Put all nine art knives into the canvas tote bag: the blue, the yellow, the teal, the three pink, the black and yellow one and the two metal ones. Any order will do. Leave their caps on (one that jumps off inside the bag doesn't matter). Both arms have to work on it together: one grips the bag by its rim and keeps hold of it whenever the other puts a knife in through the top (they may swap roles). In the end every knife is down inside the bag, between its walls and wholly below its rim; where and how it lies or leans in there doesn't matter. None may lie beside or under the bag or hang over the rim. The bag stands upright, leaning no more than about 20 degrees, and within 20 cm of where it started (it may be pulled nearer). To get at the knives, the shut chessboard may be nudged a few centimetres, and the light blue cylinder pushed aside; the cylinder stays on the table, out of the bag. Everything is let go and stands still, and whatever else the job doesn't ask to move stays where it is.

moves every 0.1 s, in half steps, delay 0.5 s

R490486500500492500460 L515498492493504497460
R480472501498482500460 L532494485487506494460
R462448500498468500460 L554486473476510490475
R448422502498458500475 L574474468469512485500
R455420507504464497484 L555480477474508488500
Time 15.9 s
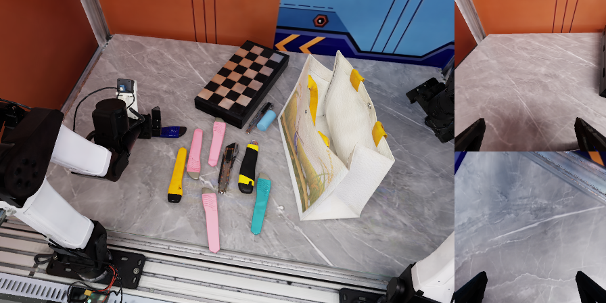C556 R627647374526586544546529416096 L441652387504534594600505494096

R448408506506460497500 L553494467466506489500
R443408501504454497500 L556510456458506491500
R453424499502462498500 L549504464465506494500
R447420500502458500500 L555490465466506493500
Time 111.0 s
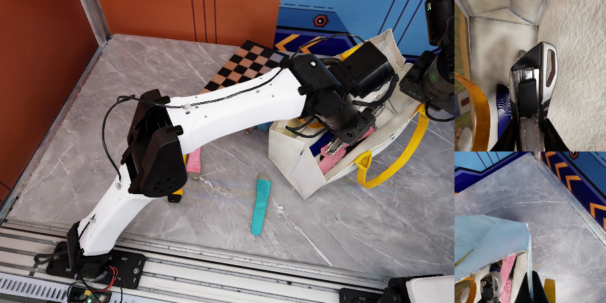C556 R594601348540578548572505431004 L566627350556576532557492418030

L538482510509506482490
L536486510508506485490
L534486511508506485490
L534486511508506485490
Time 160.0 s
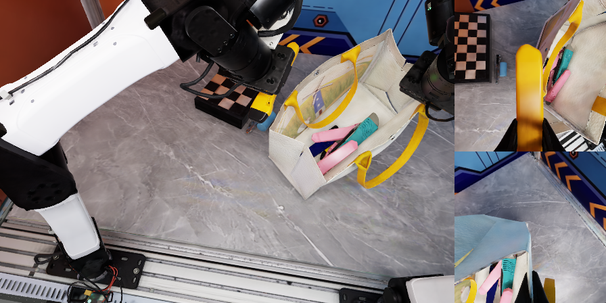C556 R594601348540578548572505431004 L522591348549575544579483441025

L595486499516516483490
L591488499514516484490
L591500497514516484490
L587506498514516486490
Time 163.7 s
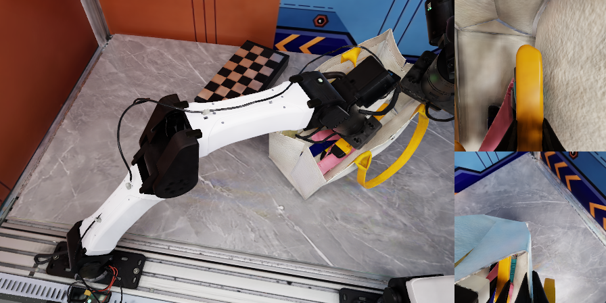C556 R594601348540578548572505431004 L574632353562571535554494416026

L508514501
L506514501
L506516499
L504516499
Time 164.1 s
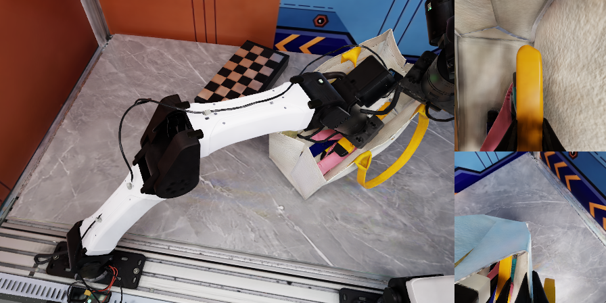C556 R594601348540578548572505430004 L575631354563569535553494416026

L504516499
L504516499
L504516499
L504516499498500500517
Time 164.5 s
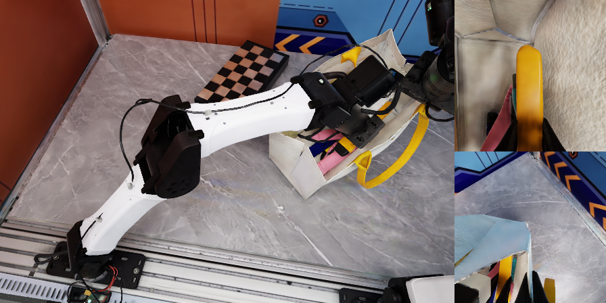C556 R594601348540578548572505430004 L575631354564569536553494416026

L504516499498500500517
L502514498498500502516
L493498495
L494480487
L494478489
L486460486498500498500
L479444481497498496500
L466410475495494495500
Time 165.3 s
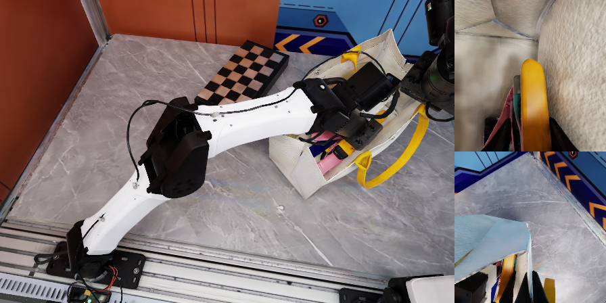C556 R594601348540578548572505430004 L576636356563569537554495416041

L455378473497490492500
L449350474498488488500
L445338474500486486500
L440334479502484486500
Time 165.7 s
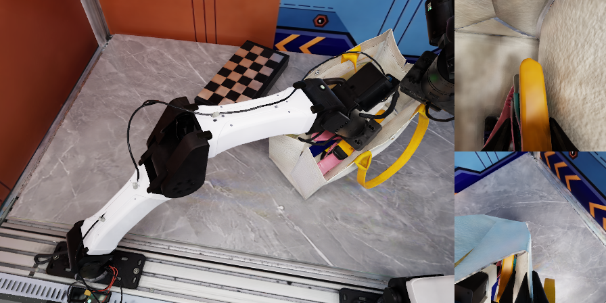C556 R594601348540578548572505431004 L576636356562569536554495416041

L434342482502484488500
L423354486502482489500
L411364490501482494500
L395378501501480496500
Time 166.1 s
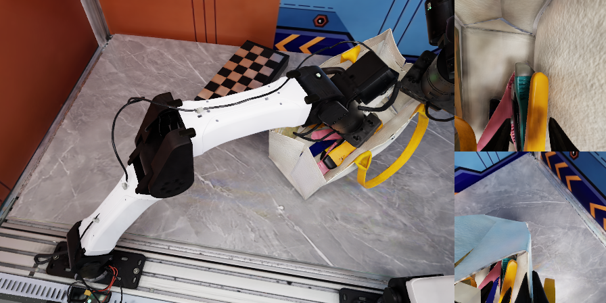C556 R594601348540578548572505431004 L570627351561572534556491418042

L385386515502480498500
L382412531500478502500
L383434552501474504500
L401454553501476504500
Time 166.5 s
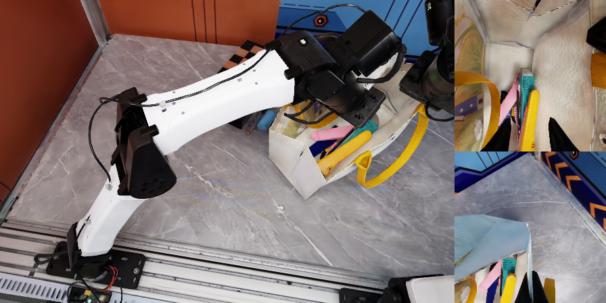C556 R594601348540578548572505431004 L563608348563569536560487421042

L409472553499478506500
L412480555499478506500
L417484552501480504500
L417494552501482504500
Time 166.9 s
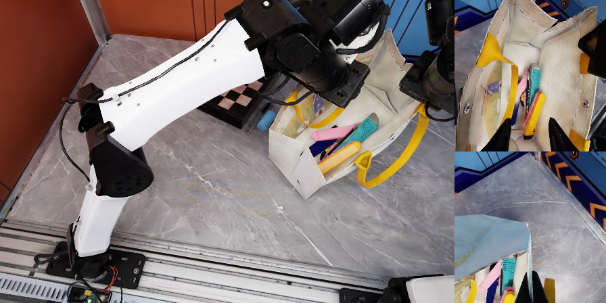C556 R594601348540578548572505431004 L550595349560570539565486425042

L421500549501482504500
L433498547502484502500
L441506548504486499500
L447516547504488499500
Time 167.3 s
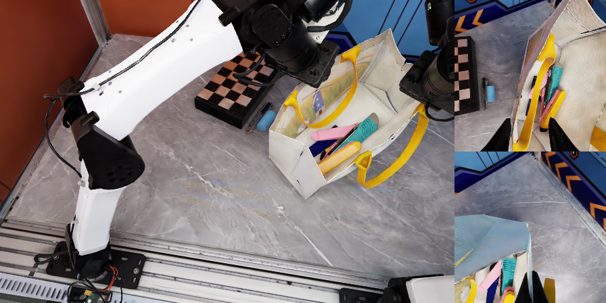C556 R594601348540578548572505431004 L538594358553573543573487433042

L452516542506490499500
L462520541508492497500
L467528536508494497500
L471536533508494499500
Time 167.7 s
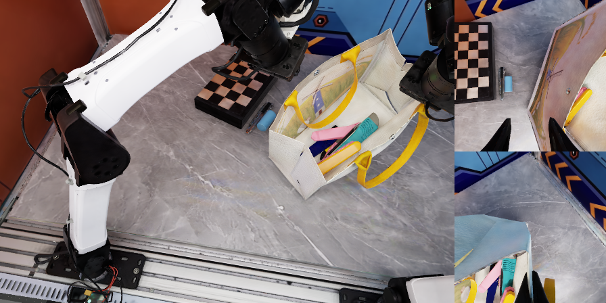C556 R594601348540578548572505431004 L527600365544578544580489441042

L482510529512496496500
L488512526512496496500
L492518526513498496500
L486540525510496498500
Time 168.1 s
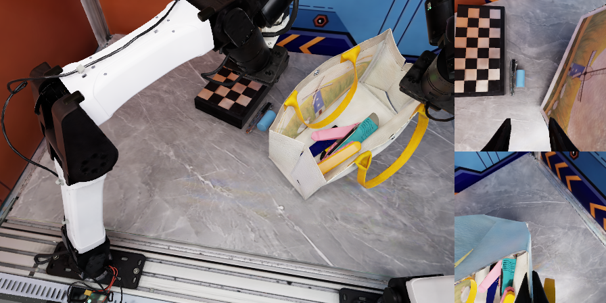C556 R594601348540578548572505431004 L520611370537582543584490446042

L488520524510496498500
L492520526512496498500
L498526527514498498500
L494554525511496502500
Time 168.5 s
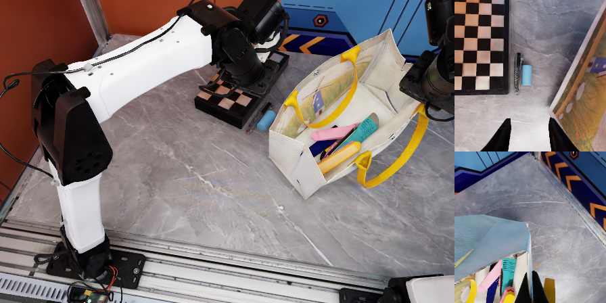C556 R594601348540578548572505431004 L517621372535584542584492447042

L494534523509496503500
L497536529511496504500
L499544529511496504500
L494562525508496509500
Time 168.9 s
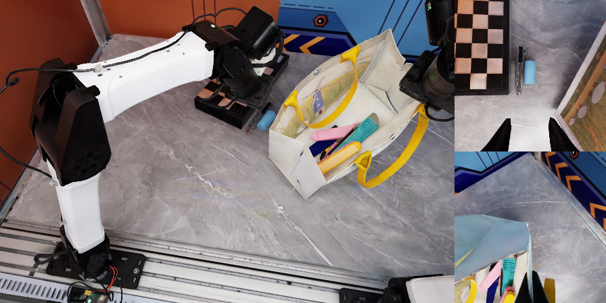C556 R594601348540578548572505431004 L516630373533585541585492448042

L493562521506496509500
L496540523507496507500
L497526521509498505500
L497520521509498505500
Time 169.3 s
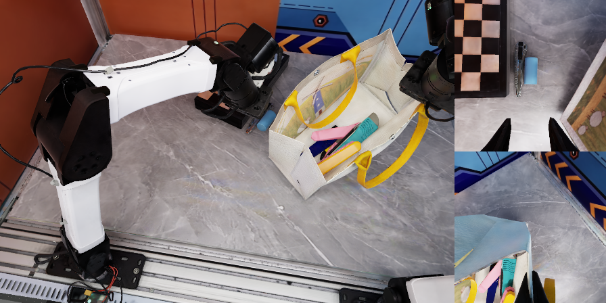C556 R594601348540578548572505431004 L516638374532585541585493447042

L495524519507498505500
L493526517505498507500
L492526515505498507500
L492522515505496507500
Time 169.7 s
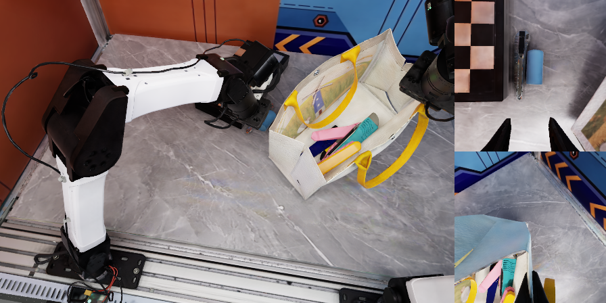C556 R594601348540578548572505431004 L516647374529587540585495448042

L492522513507496507500
L492520513507496507500
L492514511505498505500
L492508513505498505500
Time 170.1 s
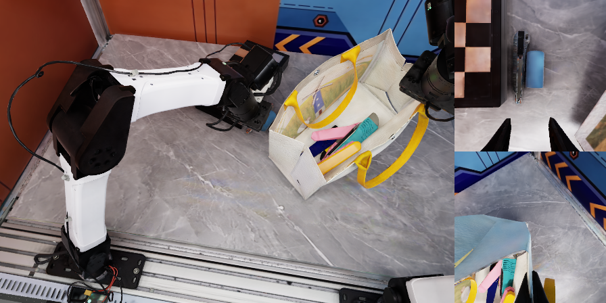C556 R594601348540578548572505431004 L516650375529587541585496447042

L492506511505498505500
L494504511505498505500
L494504511505498505500
L494504511505498505500
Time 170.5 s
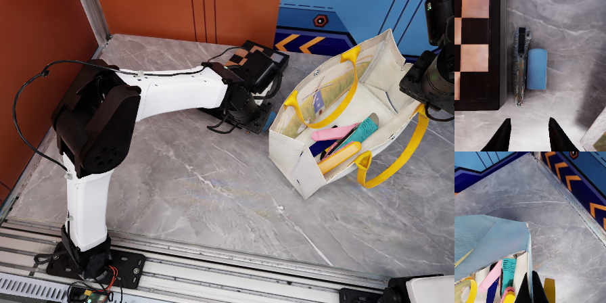C556 R594601348540578548572505431004 L516653375528587541585497448042

L494502511505498503500
L495498509
L497496507
L499498504
hold
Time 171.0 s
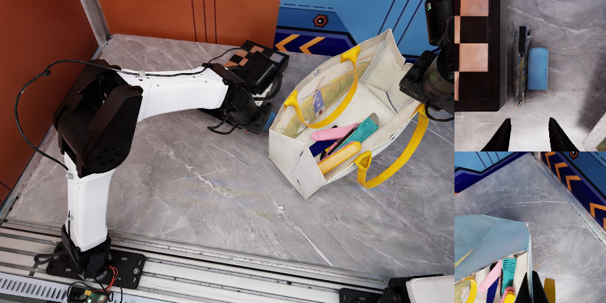C556 R594601348540578548572505431004 L516654376527587541585498448042

hold
hold
hold
L498504502500498500483
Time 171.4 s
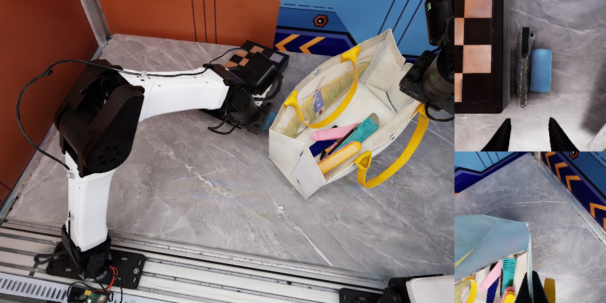C556 R594601348540578548572505431004 L516654376526587543585500448042

L497508507500498500483
L498518511500498500490
L498526512
L500534510
L501534508
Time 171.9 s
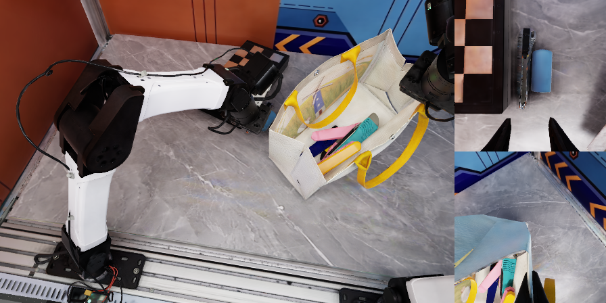C556 R594601348540578548572505431004 L516654377526587543586500448038

L501534508
L502534510
L497534509
L495534505
